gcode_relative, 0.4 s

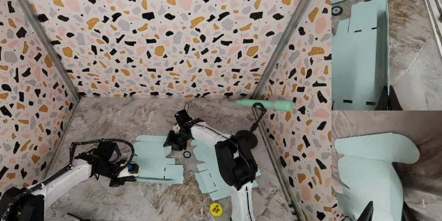R 372 -29 46, 2 55 -84, -16 -82 -54, 39. L 193 123 80, -4 -69 -72, -100 6 1, 1. Camera -74 -29 859, 65 2 -76, 2 -100 -1

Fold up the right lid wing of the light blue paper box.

T1 G91 G1 X-2.5 Y3.1 Z3.7 A-7.7 B1.3 C1.3 S39.6
T2 G91 G1 X0.0 Y0.0 Z0.0 A0.0 B0.0 C0.0 S0.0
